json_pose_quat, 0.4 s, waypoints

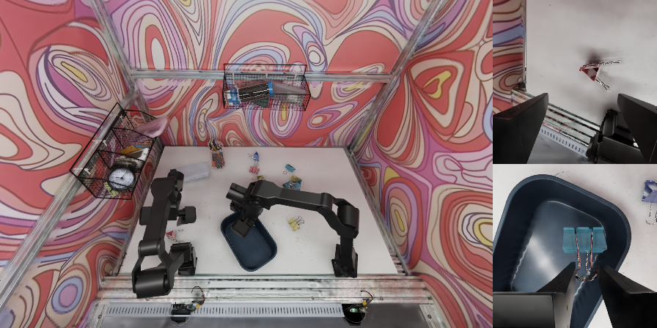R 151 66 108, 10 14 -99, 84 -55 0, 17. L 112 377 139, -10 33 -94, 21 -92 -34, 69. Camera -206 81 883, 64 0 -76, 1 -100 1
{"right": {"position": [0.151, 0.066, 0.108], "rotation": [0.039, -0.876, -0.475, -0.076], "gripper": 0.017}, "left": {"position": [0.112, 0.377, 0.139], "rotation": [0.171, -0.978, -0.114, 0.029], "gripper": 0.069}}

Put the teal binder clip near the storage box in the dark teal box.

{"right": {"position": [0.152, 0.066, 0.083], "rotation": [0.040, -0.876, -0.474, -0.076], "gripper": 0.000}, "left": {"rotation": [0.171, -0.978, -0.113, 0.029], "gripper": 0.070}}
